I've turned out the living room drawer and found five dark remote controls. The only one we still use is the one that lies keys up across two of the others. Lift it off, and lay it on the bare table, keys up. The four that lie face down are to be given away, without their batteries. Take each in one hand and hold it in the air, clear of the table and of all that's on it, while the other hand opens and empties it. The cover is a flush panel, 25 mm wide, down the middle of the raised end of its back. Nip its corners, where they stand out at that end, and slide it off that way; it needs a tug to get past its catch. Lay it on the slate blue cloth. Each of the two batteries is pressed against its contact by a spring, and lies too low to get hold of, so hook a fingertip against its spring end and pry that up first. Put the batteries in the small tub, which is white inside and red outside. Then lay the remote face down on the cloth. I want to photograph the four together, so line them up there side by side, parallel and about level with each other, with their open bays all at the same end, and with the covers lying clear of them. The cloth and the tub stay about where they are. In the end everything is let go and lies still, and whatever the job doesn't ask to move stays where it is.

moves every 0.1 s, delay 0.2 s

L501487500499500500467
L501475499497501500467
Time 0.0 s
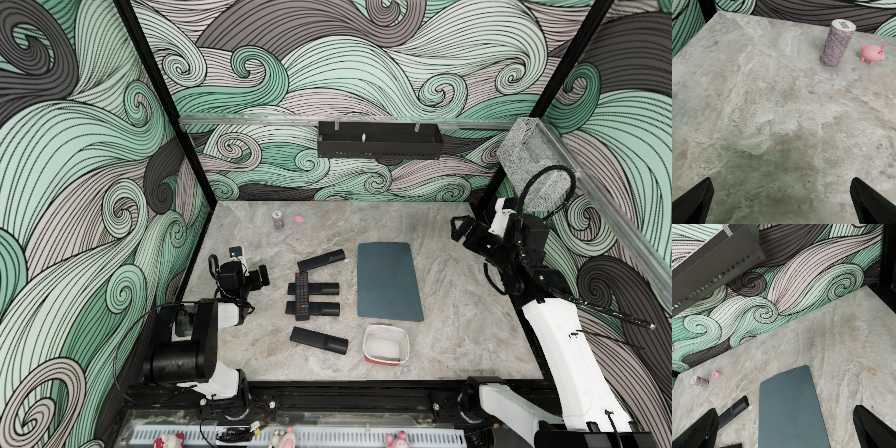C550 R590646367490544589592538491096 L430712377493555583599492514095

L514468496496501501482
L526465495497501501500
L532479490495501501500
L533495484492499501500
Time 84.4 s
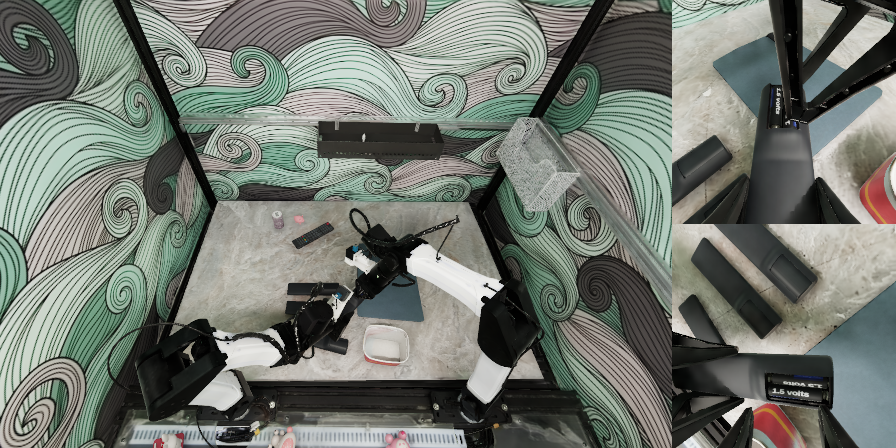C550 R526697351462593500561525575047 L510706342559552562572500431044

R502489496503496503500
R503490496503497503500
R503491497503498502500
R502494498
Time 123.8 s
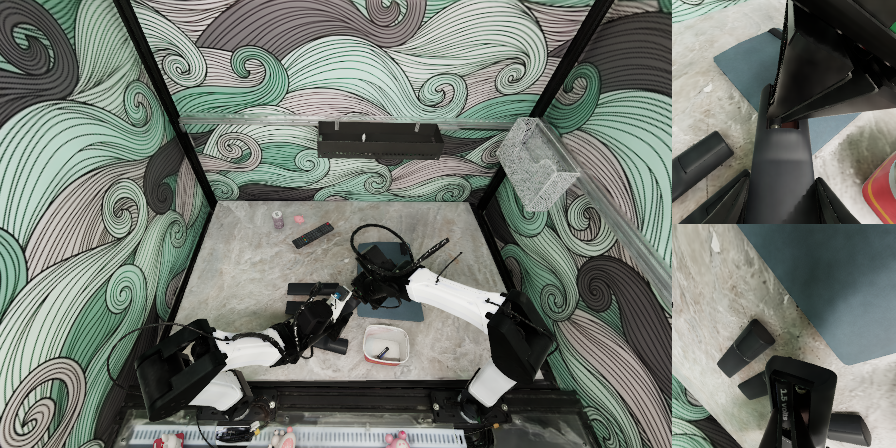C550 R521703347462589527567546442008 L509707341558553561572500431044

R506481499497500503500 L501498501
R506478499498500502500 L499499502
R505475497 L498501502
R503472495 L496504501500498503490
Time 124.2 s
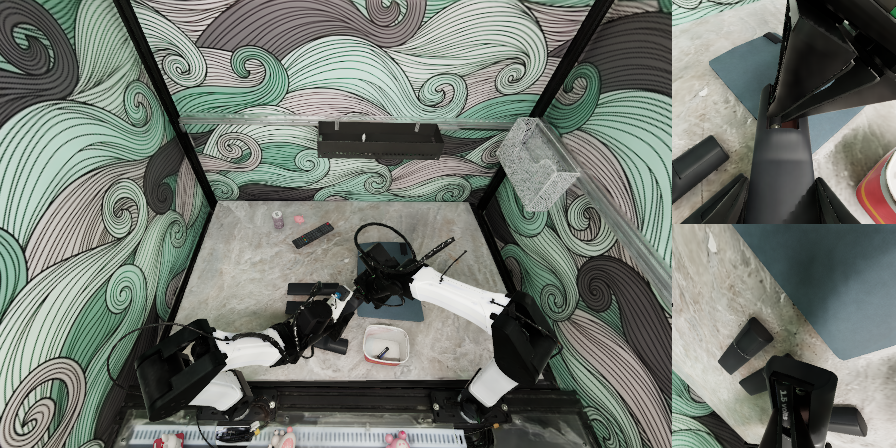C550 R522701347461589525566546440008 L511706341561551560571498430044

R502470493 L495506500499498504490
R501468491499498503500 L492509500499497504490
R498471492500498504500 L490512500498497505490
R497475493500498504500 L489513500498497506490
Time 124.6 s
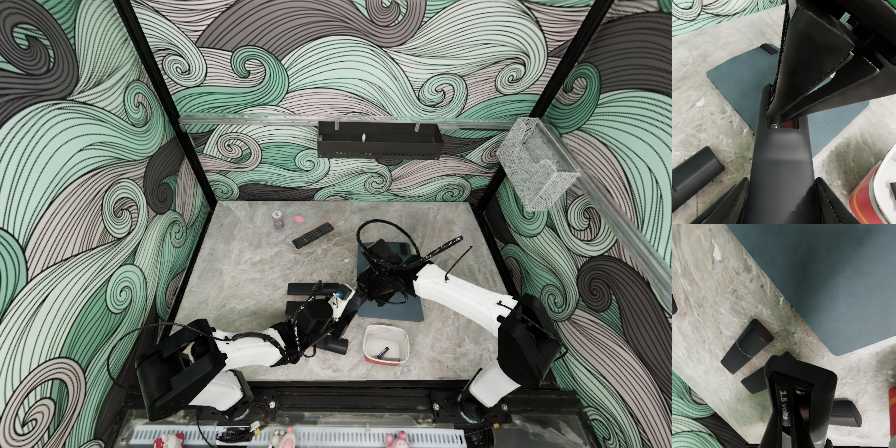C550 R524698346464590525566544439008 L513703342564548560570497429044

R496480495499498504500 L490514499497497505490
R495482497500498504500 L491514498497498505490
R494482498500498505500 L493512497497499504490
R493482498501498505500 L495511497497500503490
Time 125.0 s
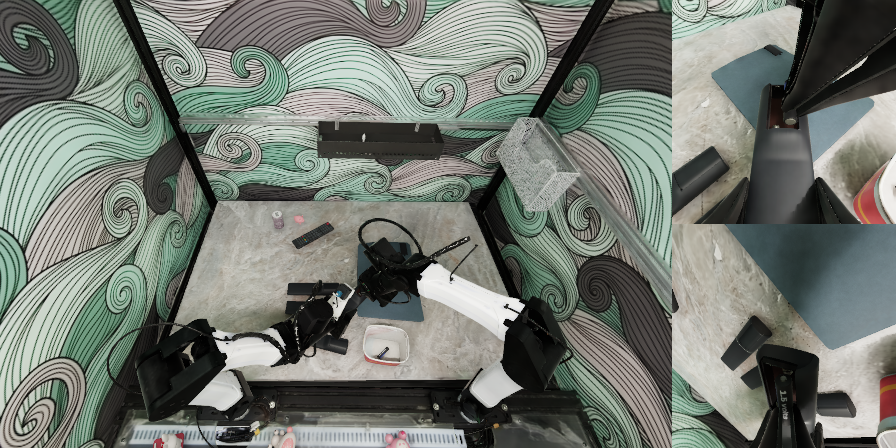C550 R525696345464590524566543439008 L512704342561549562572499430044

R494483499501499504500 L496509496498500502490
R496488499501499503500 L498506497
R498494500 L499504498
hold
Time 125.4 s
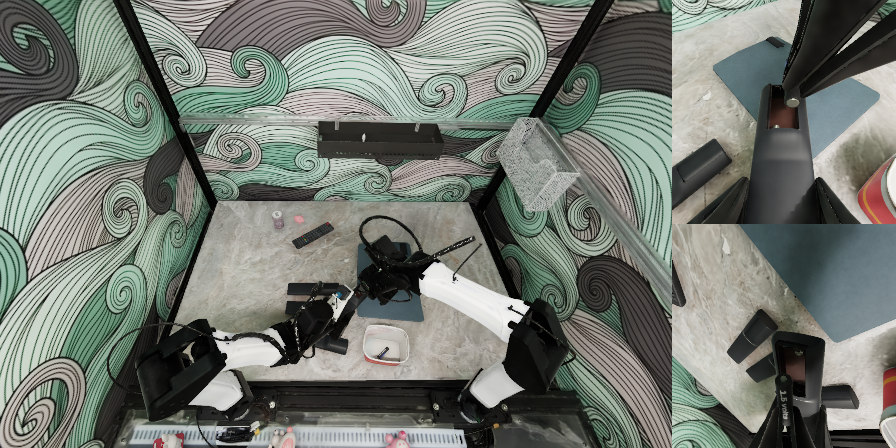C550 R524691345460588525565546440008 L510706342559552562572500431044

hold
hold
hold
R509500493498501497500
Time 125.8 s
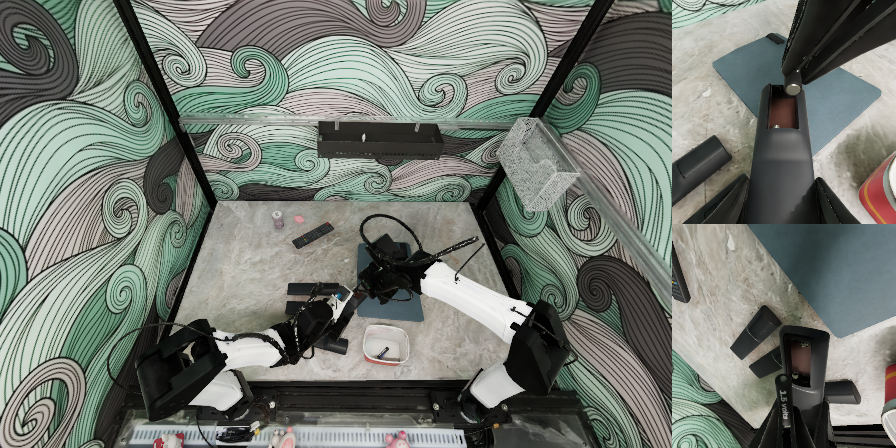C550 R524691345460588524565546440008 L510706341559552562572500431044

R518499486497501494500
R528498476494503490500
R535498470493504486500
R500500500500500500500
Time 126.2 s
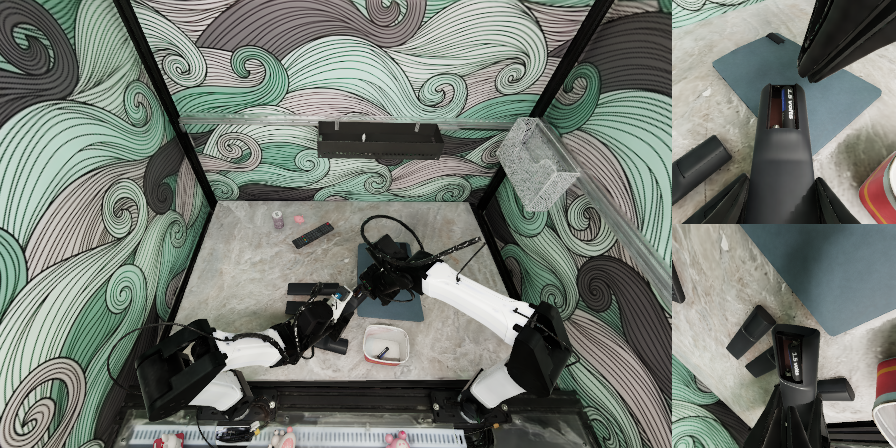C550 R526690342462590522566543439004 L510706341559552562572500431044

R500500500500500500500
R495501505
R499502501
R499502501
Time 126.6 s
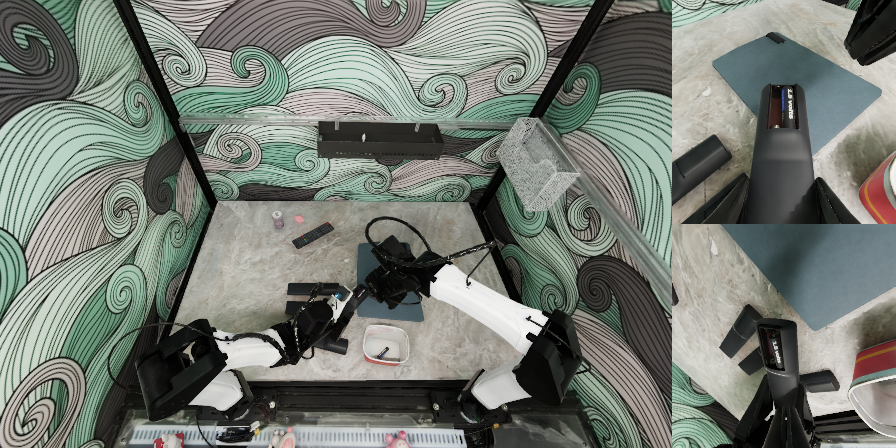C550 R529688340464591522566541437004 L510706341559552561572500431044

R499503501
R498506509497499494520
R497509516493499489520
R496514521490498484511
R501522519488498480500
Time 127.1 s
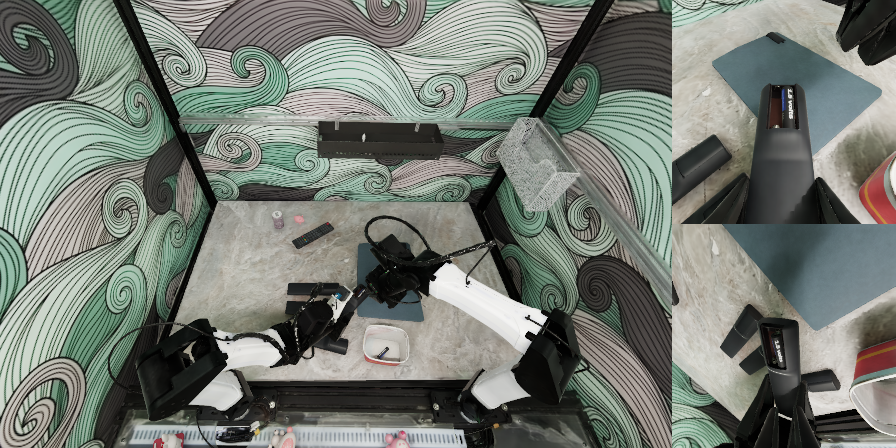C550 R527687342465591520567540437023 L510706341559552562572500431044

R509521508490498483500
R513521504491498483500
R514520501491498483500
R511520505491499483500
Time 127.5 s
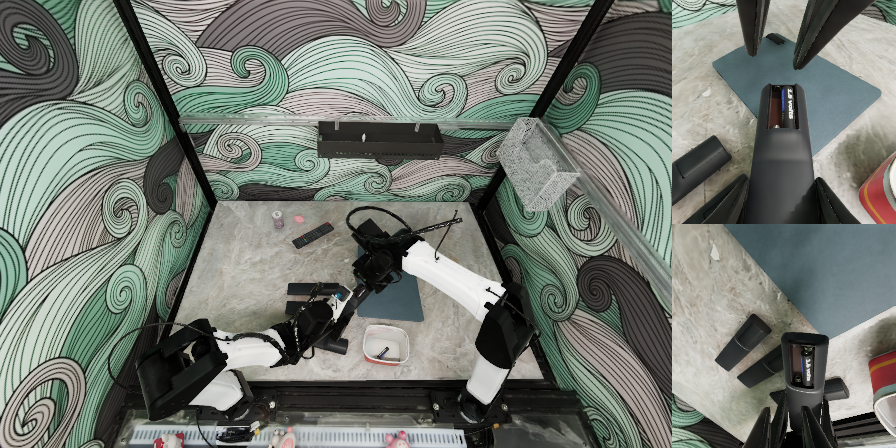C550 R524690348476596512572526436023 L510706341559552562572500431044

R511520502493499486500
R514520497493499486500
R514518495493499487500
R511517497494499487500
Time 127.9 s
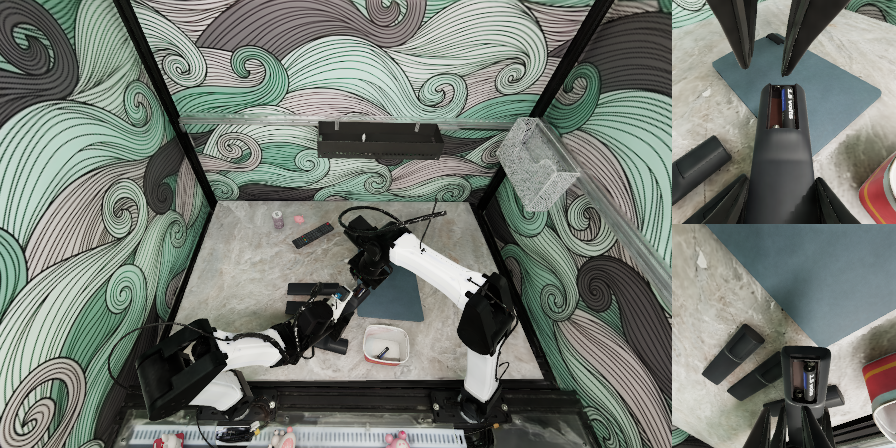C550 R523692350485599507574516435023 L510706341559552562572500431044

R511520496493498487500
R511521495493498487500
R511519495494498488500
R510515495495499490500
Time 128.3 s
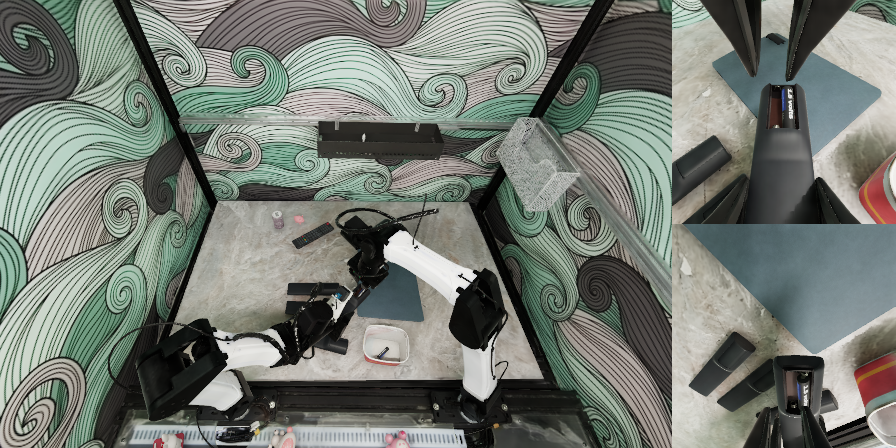C550 R524694351491600503575509435023 L510706341559552562572500431044

R510512494496499492500
R509510494497499493500
R508510495497499493500
R508510495497499493500
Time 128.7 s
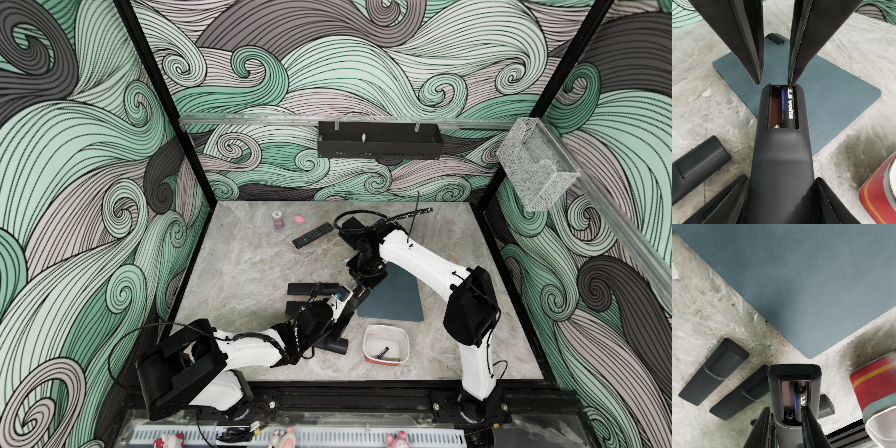C550 R524696351494600502575506434023 L510706341559552562572500431044

R507509495497499494500
R504507496498499496500
R503503497
R502501499
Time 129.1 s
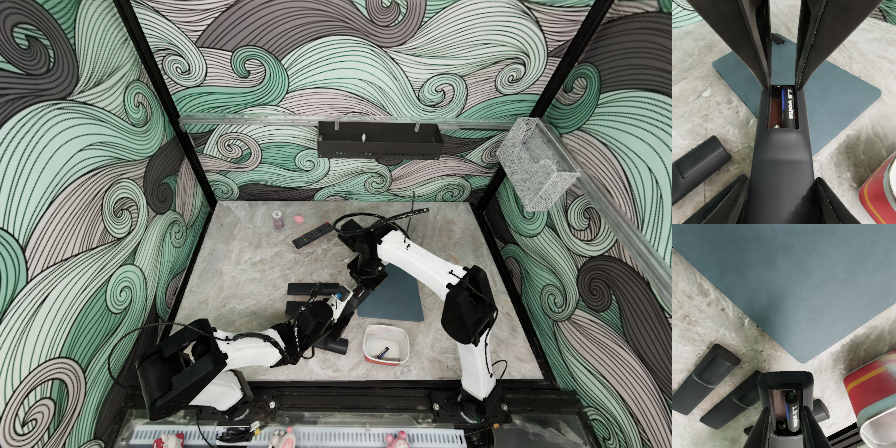C550 R526698350499600499576501435023 L510706341559552562572500431044

hold
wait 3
R501501499496500496495
R502501499492500493495
R502501500492500492500
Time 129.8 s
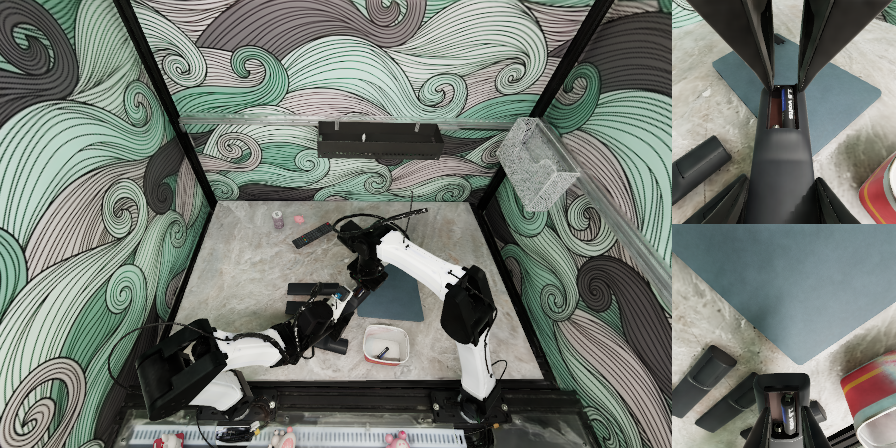C550 R527698350500600499576499435022 L510706341559552562572500431044

R504501498493500493500
R507501495495500495500
R505501496497500497500
R503502498
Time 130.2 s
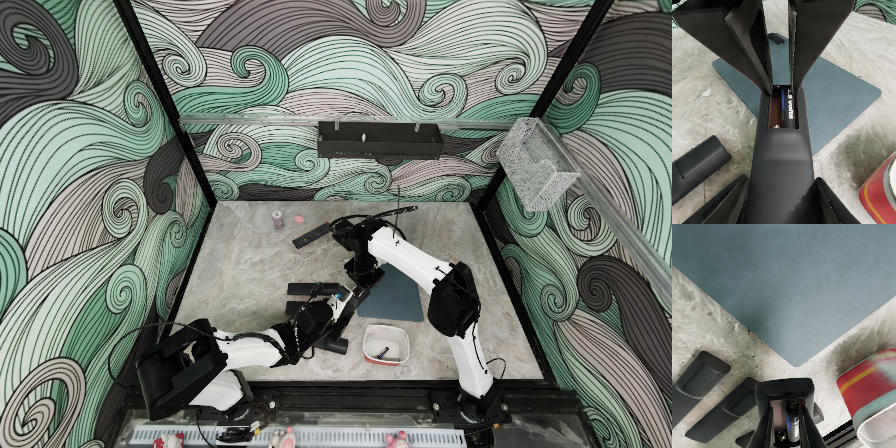C550 R526699351507599492576490436019 L510706341559552562572500431044

R502504499
R502505499
R502506499
R501505500
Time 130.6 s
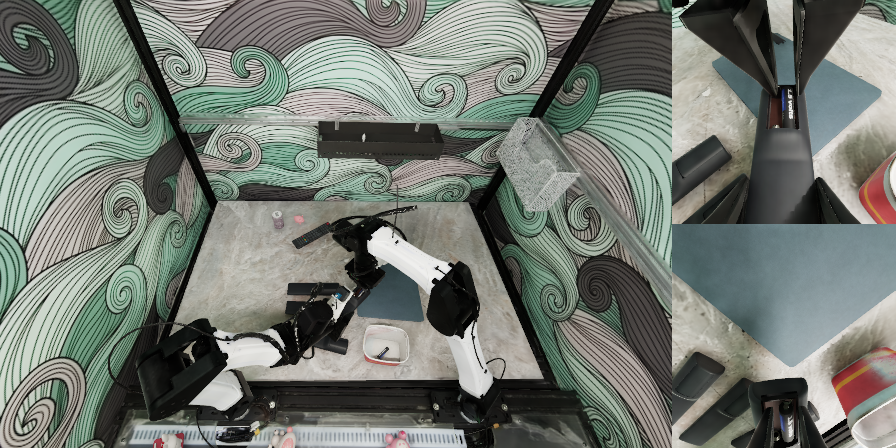C550 R527699350508599491576488436019 L510706341559552562572500431044

R500504501
R500503501
R500503501
R500503502
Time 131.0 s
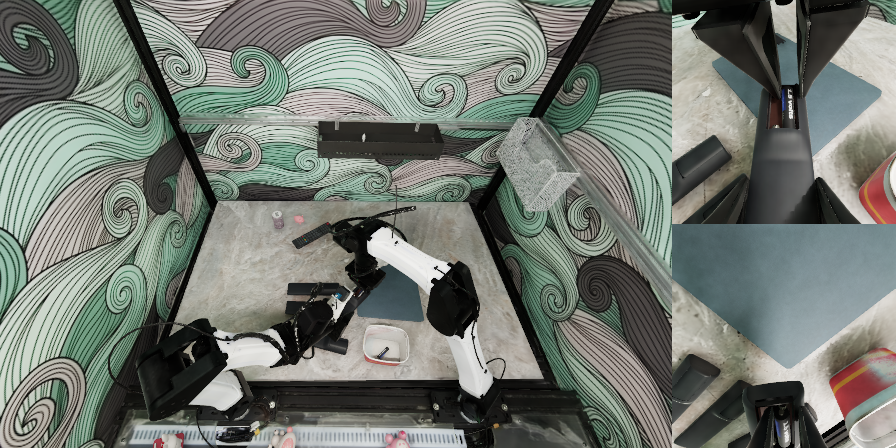C550 R527700350508599490576487436019 L510706341559552562572500431044

R499502502
R499502502
hold
hold
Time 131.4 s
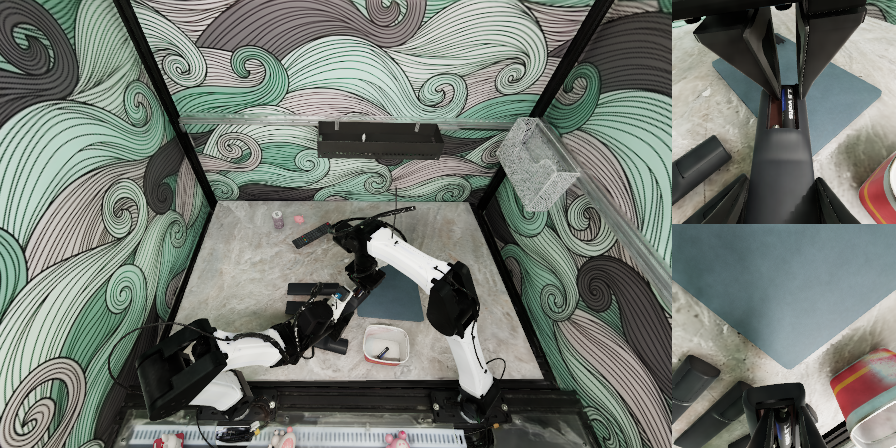C550 R527700350508599490576488436019 L510706341559552562572500431044

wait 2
R500501501500501500495
R499501502500501500495
R499500502500500500492
R499500501500500500493
R499499501501500500494 L501498499
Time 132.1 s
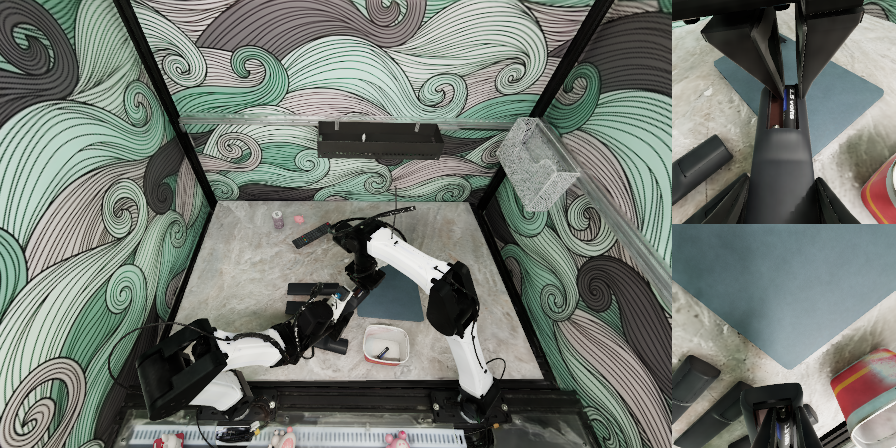C550 R527700350508599490576487436014 L510707342559552562572500431044

R499498501501500500495 L502496501
R499498501501500500495 L502496501
R500498502501500500495 L502496501
R500498502501500500506 L502496500
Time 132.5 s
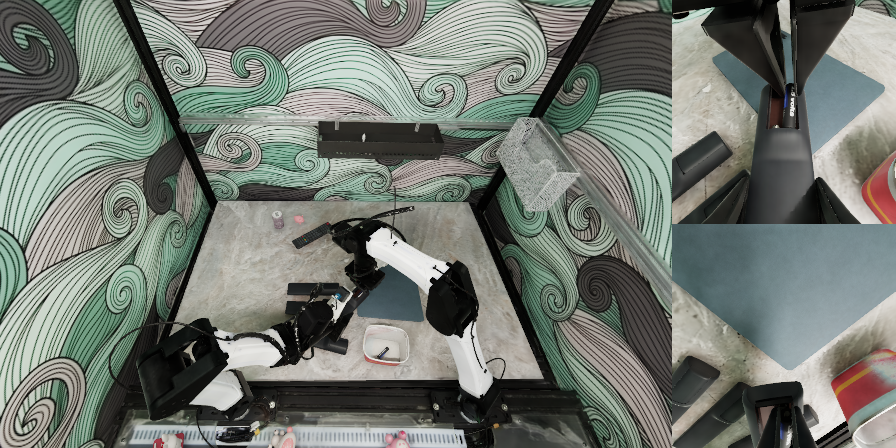C550 R527701350508599490576487436010 L510707341558553561572500431044

R500498501 L502496500
R499498501 L502496501
R499498501 L502496501
L501496501
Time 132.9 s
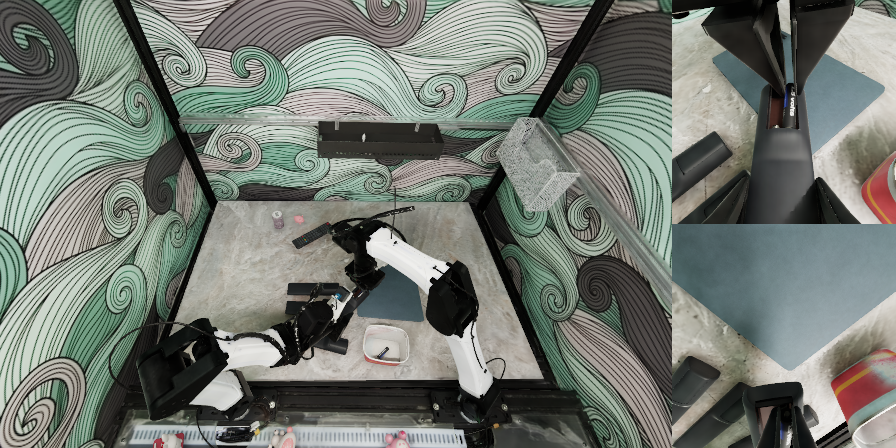C550 R527701350509599490576487436010 L510707341558553561572500431044

L501497500
L501498500
L501498500
L501498501
L500498501
L501498500
hold
L501498500
L500498501
L500498501
L500498500
R500494501500500501490 L501498500
R501488502
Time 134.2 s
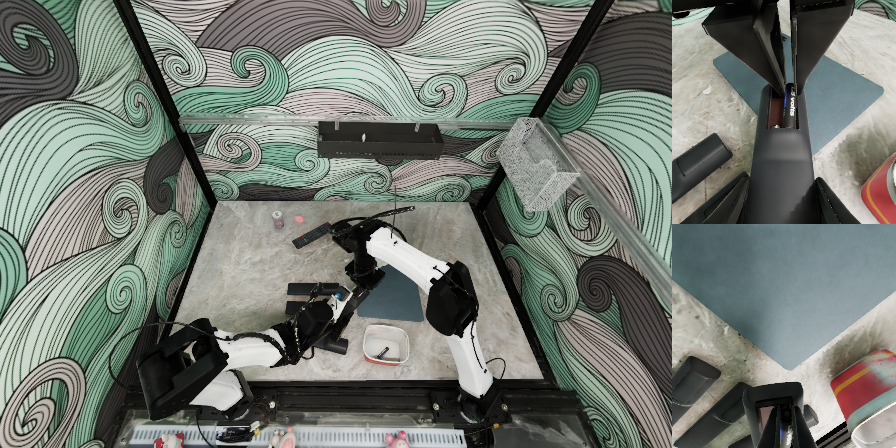C550 R527700350509599490576487436010 L510707341559552562572500431044

R502482502500500500504
R504478501 L500502499
R505477500 L499506498498501502490
R505475499 L498510496497501504490
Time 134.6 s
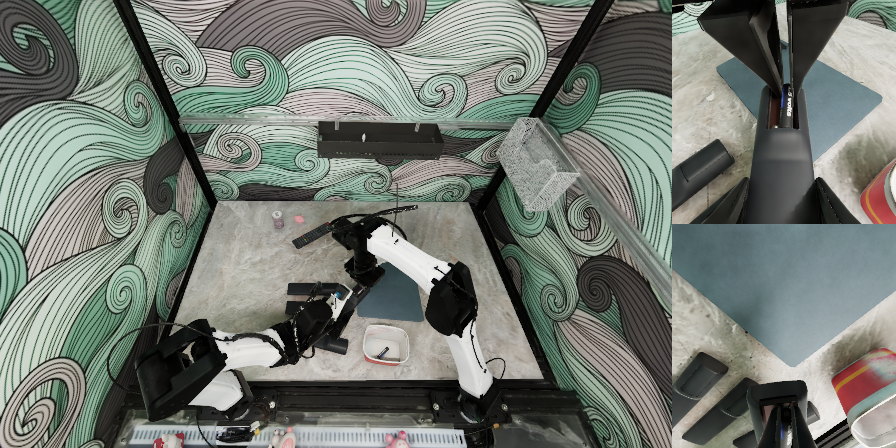C550 R526696351509599493576489436009 L511704343560548564573500432044

R514480487499501501500 L498511496496501504490
R525487473499502500500 L496511498497500504490
R533489461500503500500 L496510499497500504490
R529481460504503503500 L496508500498499504490
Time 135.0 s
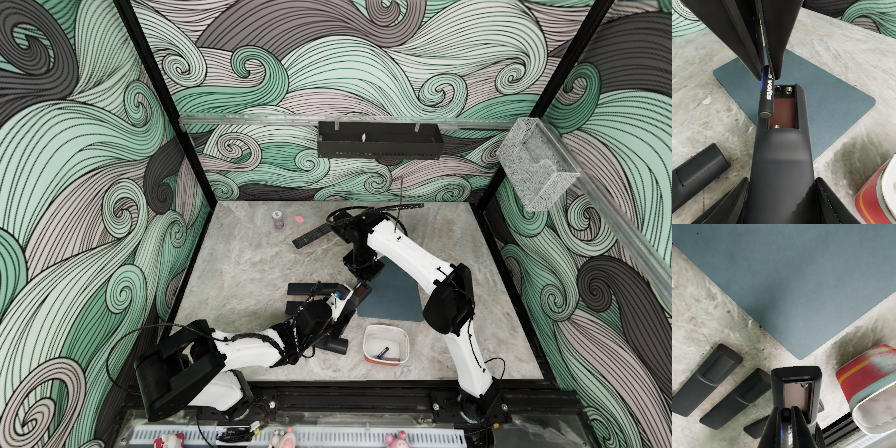C550 R527694350509599493576489436009 L511704342561549562571498430044

R521478469507503504500 L497506500499499503490
R515486466507503503500 L498504500
R512496461505504501500 L499501502
R512500459504504500500 L499501502
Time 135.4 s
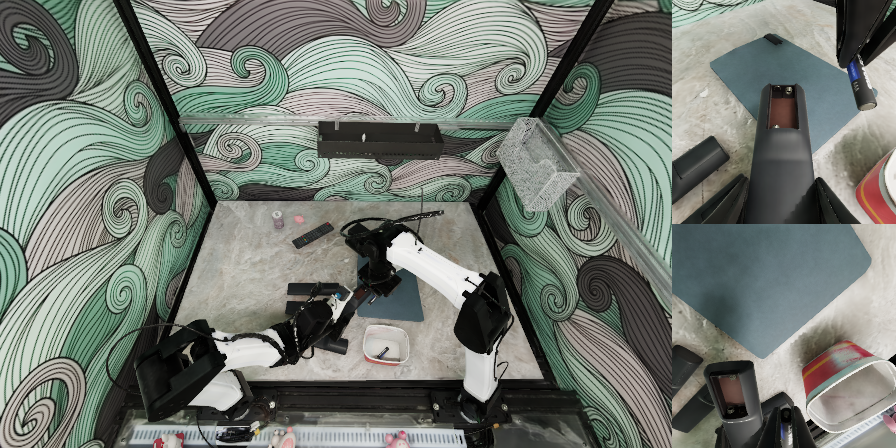C550 R535690340507600497575493434009 L511706341560552561571499430044

R509500459505505501500 L499500502
R508501460506505501500 L499499502
R507503461506506501500 L500498502
R506506461506506500500
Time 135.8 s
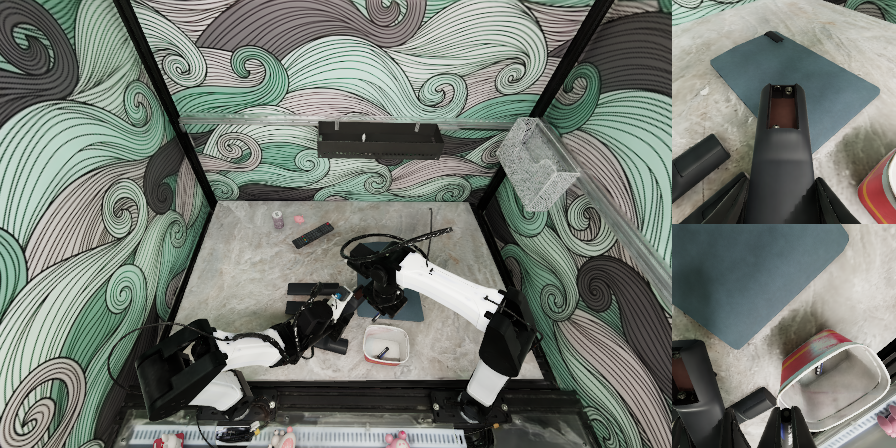C550 R537693326508600500574495433009 L510707341560552561572499430044

R505509461506507500500
R505506471504506500500
R504514487503506500500
R503523500502505501500
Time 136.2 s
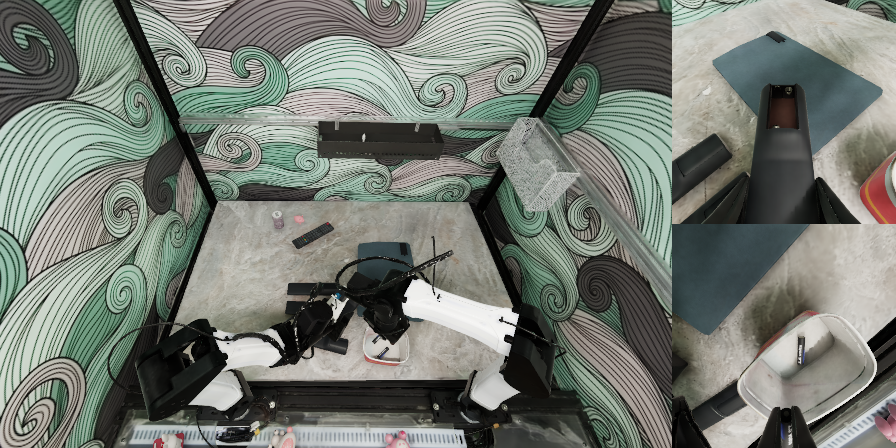C550 R536697313508600505573497431009 L510706341559552561572500431044

R507533502501504500500
R508535501
R507532501
R508526500
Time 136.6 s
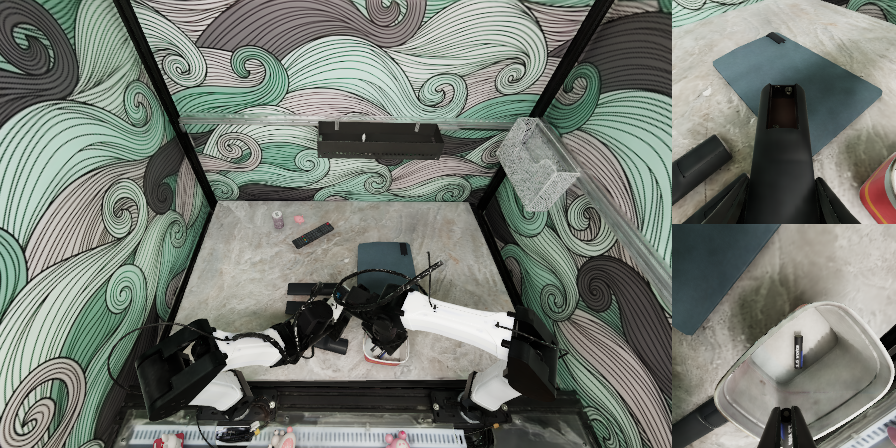C550 R536706312508600506571499429009 L510706342559552562572500431044

R509520500
R510516499
R511513499
R511511498
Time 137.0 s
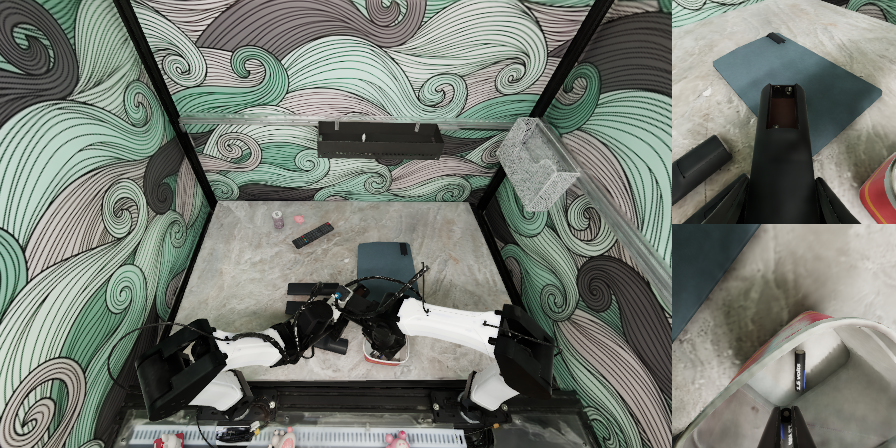C550 R537713312506600506570500429009 L510706342559552562572500431044

R512511497
R512510497
R513510497499501497500
R513509497499501497500
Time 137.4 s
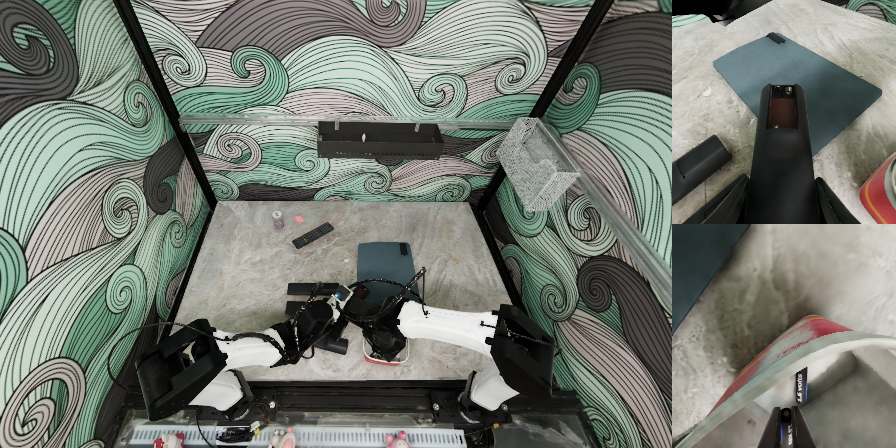C550 R537716312505600507570501429009 L510706342559552562572500431044

R513507497499501497500
R512504497499501497500
R511502497499501497500
R511502497499501497500
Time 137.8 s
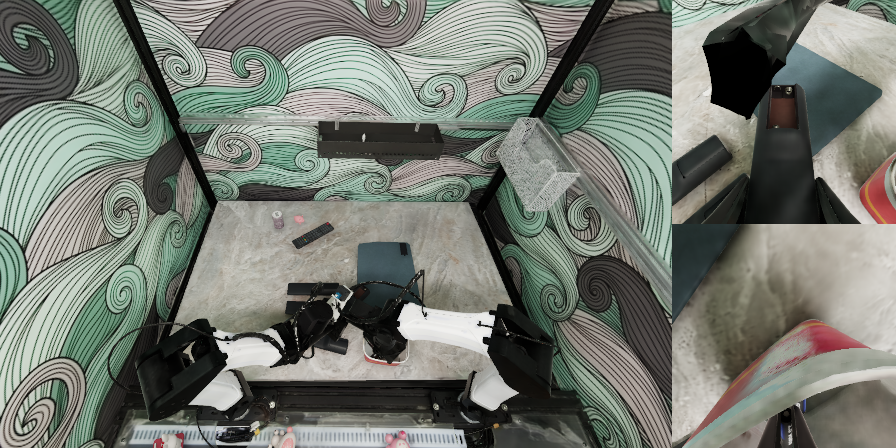C550 R538718312505600507570502429009 L510706342559552562572500431044

R512502497498501496500
R512502497498501496500
R511501497498501497500
R510501497498500497500
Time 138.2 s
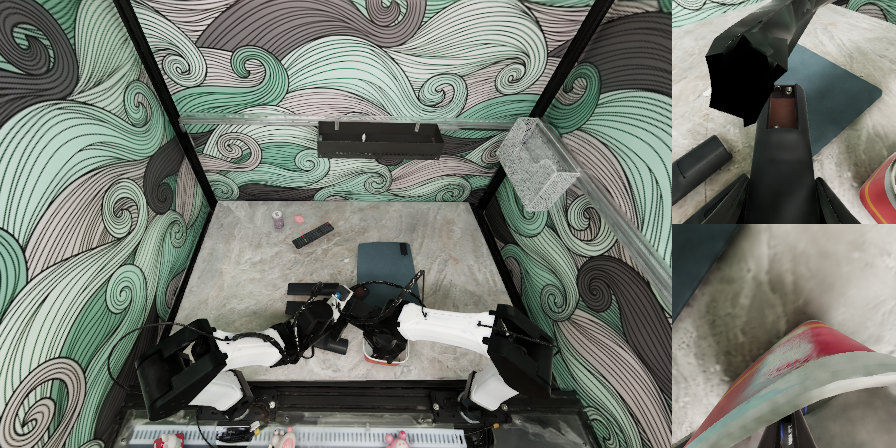C550 R538718312505600507570502429009 L510706342559552562572500431044

R507499497
R503498498
R501498499
R500498500
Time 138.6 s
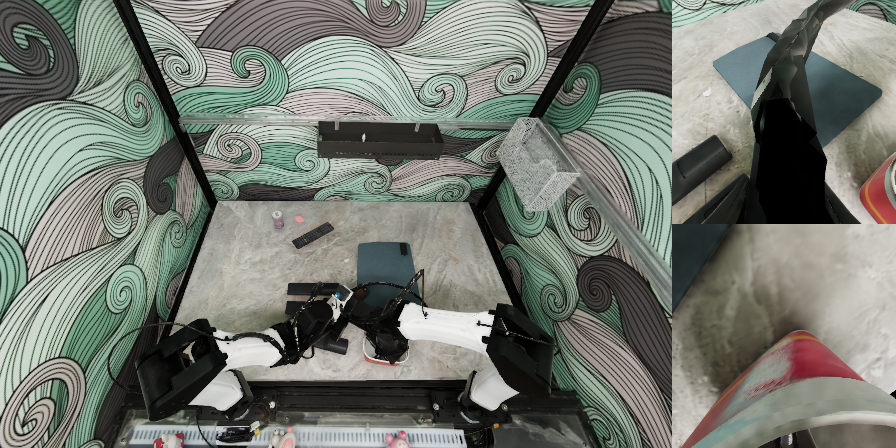C550 R540719312508599506569498428009 L510706342559552562572500431044

R499498500
R499498500
R498498500
R499498500
R499499500
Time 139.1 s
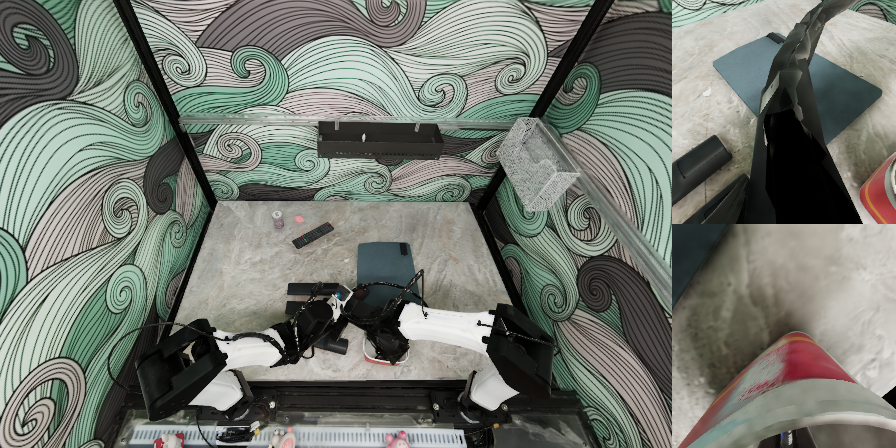C550 R541719311509599505570498428009 L510706342559552562572500431044

hold
hold
hold
R499500500500500500514
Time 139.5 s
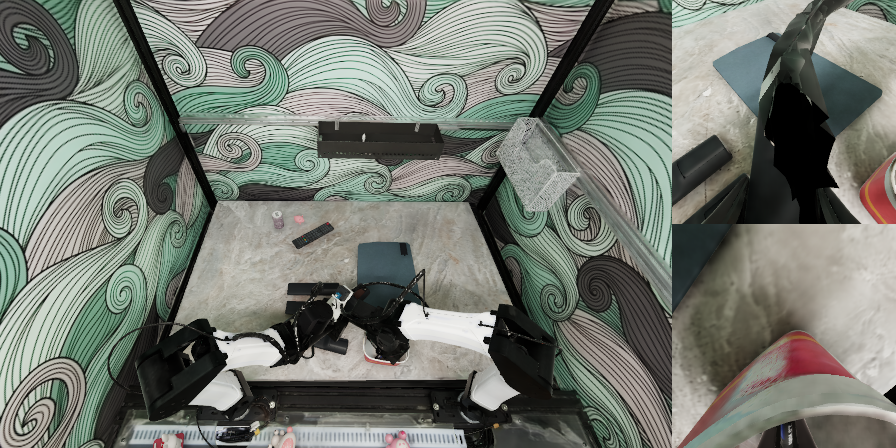C550 R541718311508600506570498428009 L510706342559552562572500431044

R499500500500500500509
R499500500500500500505
hold
hold
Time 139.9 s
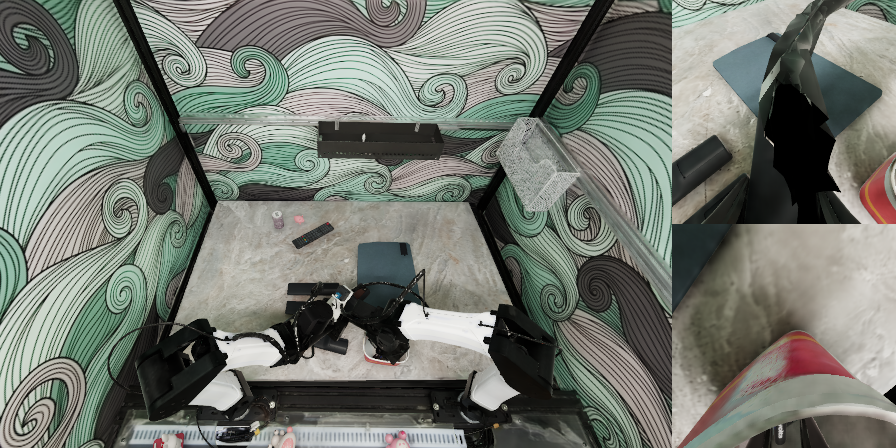C550 R541718311508600506570498428019 L510706342559552562572500431044

hold
hold
R499488500 L505492500498507501490
R498476499 L510483501497514503490
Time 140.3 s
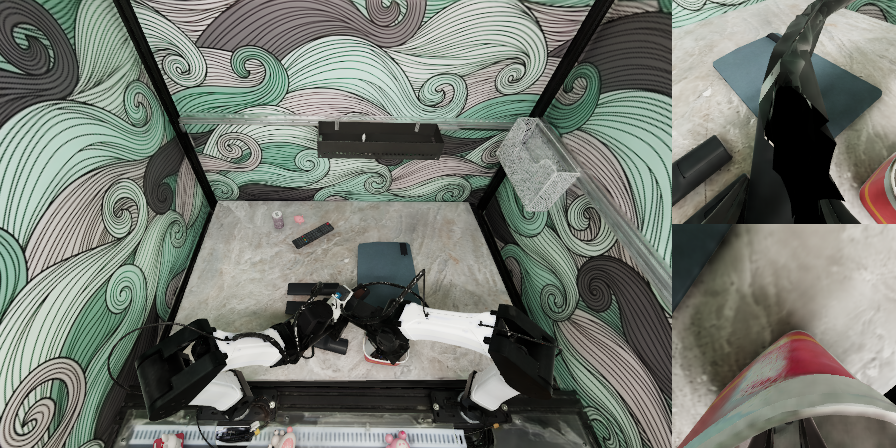C550 R541718311508600506570498428019 L510706342559552562572500431044

R498462499 L518484502496518504490
R499454499 L522491499496520505490
R502457497 L521503494495520506490
R517463494 L522514493493521508490
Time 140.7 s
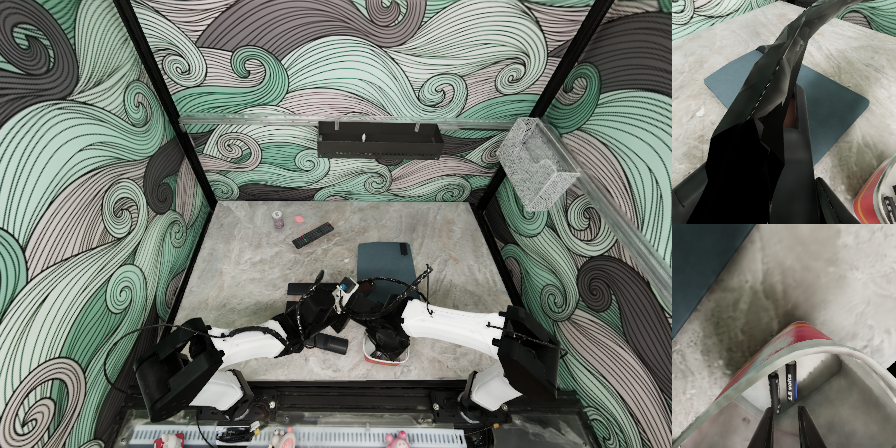C550 R539709312506600507570501428019 L516698345567550555563500423044

R530469491498501497500 L522516494493520509490
R534474491498501497500 L520511495494519507490
R539482492 L523508495495520507490
R544492492498499497500 L525508496495522507490
